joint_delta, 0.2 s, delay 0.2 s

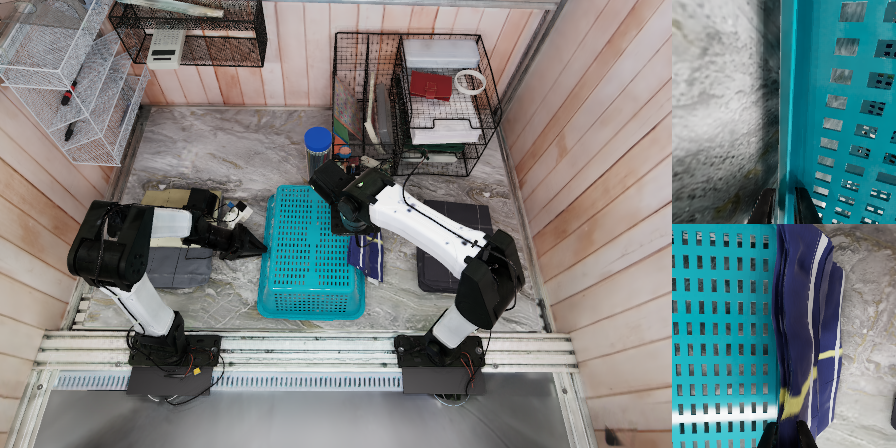R joints 47 91 78 -66 15 43, 253 -103 153, 31 -5 -95, 1 -100 5, 9. L joints -8 100 39 -18 54 -14, 248 131 19, -1 -82 -58, 1 -58 82, 10. Camera -169 -47 950, 47 -1 -88, 0 -100 2

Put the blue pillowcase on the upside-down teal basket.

R598644730381530623491 L500500500500500500495
